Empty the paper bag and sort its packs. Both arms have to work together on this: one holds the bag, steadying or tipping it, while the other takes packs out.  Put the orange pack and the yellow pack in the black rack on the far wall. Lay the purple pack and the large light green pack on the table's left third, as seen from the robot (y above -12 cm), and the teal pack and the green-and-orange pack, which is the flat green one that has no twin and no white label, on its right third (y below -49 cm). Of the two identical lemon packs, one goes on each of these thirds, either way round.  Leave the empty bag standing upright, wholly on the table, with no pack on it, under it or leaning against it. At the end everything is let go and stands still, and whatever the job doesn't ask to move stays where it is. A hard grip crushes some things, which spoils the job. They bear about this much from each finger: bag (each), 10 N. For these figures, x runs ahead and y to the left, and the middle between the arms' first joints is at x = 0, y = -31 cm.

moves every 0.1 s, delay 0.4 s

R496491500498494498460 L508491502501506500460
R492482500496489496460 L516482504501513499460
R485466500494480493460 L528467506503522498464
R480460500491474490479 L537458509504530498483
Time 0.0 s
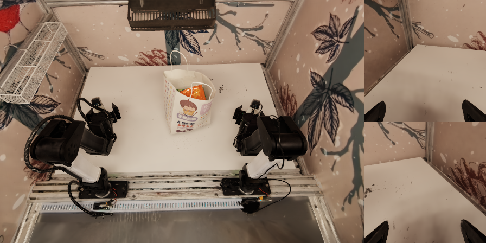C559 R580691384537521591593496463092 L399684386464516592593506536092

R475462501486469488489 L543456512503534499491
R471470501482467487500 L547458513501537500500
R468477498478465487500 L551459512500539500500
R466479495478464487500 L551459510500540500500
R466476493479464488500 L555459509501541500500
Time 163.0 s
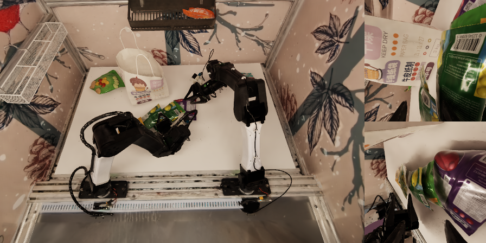C559 R502689396420558485555581520050 L473695378468515594533594496041

L501498500
L501498500
L501498500
L501498500
L501498500
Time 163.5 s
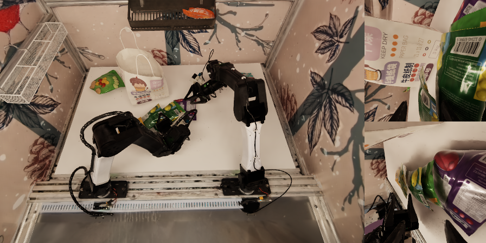C559 R502689396420558485555581520050 L473695378469515594535594496041

hold
L501498500
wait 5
L498497502
L496495503
L494495505
L492494508
L491496509
L492499508
L494500505
L496501502
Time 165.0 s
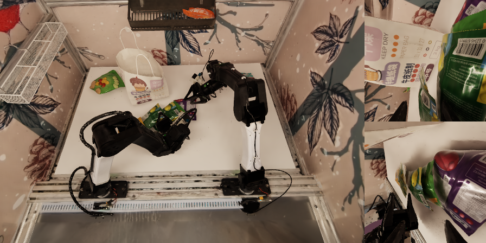C559 R502689396420558485555581520050 L473694379469515594535594496041

L496502500
L496503499
L496503499
L497502499
L498501500
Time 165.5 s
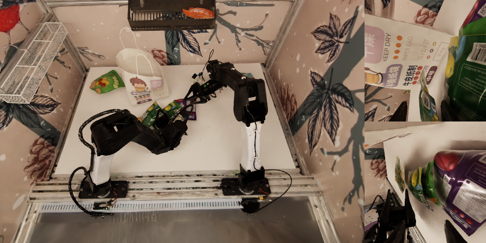C559 R502689396420558485555581520050 L471693382468515594536593497041

hold
hold
hold
hold
L500500499500499500495
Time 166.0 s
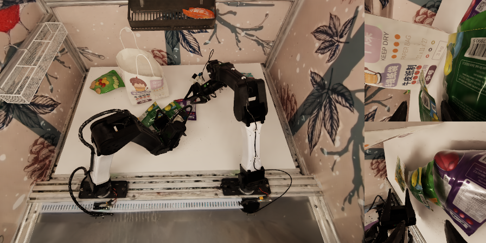C559 R502689396420558485555581520050 L471694382469515594535594496041

L500500499500499500495
L500500500500499500494
L500499500500499500494
L500499500500500500494
L500498500500500500494
L501498500500500500494
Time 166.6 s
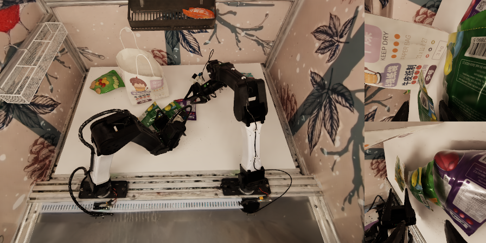C559 R502689396420558485555581520050 L471694382469515594535594496035

L501498500500500500494
L501498500500500500494
L501498500501500500494
L501499500501500499494
L501499501501500499494
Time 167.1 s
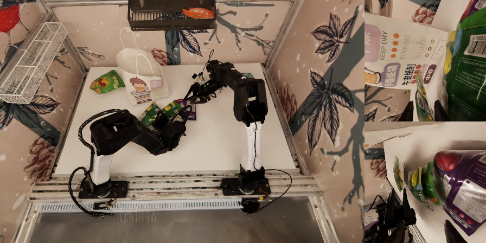C559 R502689396420558485555581520050 L470694382469516594535594496024

L501498501501500499494
L501499501501500499494
L501499500500500500495
L500500500500500500495
hold
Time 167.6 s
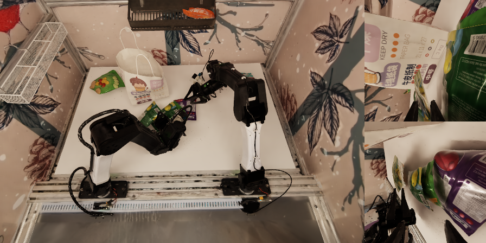C559 R502689396420558485555581520050 L470694382469516594535594496015

hold
hold
hold
hold
hold
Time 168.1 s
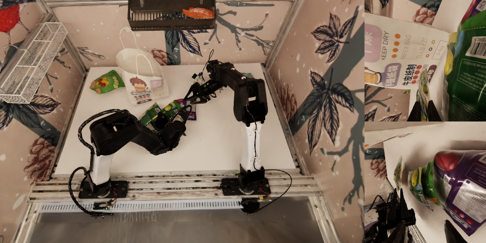C559 R502689396420558485555581520050 L470694382469516594535593496010

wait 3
R500500500500500500491 L504498500
R500500500500500500491 L509497501
R500500500500500500494 L506487499498504505500
L501480496495508509500
L486474490492513515500
L474471487489518519500
L459482489488520518500
